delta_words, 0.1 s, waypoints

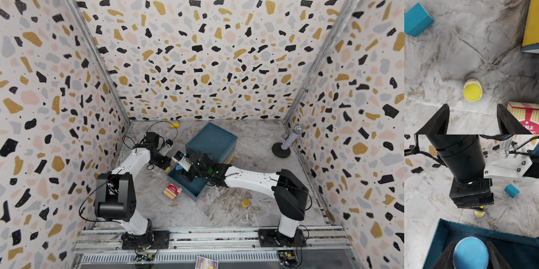R -100 721 387, -75 54 37, 44 0 90, 34. L -195 800 467, 19 93 31, 87 -1 -50, 57. Camera 885, 1 77 64, 100 -1 0

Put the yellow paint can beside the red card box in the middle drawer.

R right 2 down 46 tipright 1 close 10 L near 1 tipaway 0 open 1
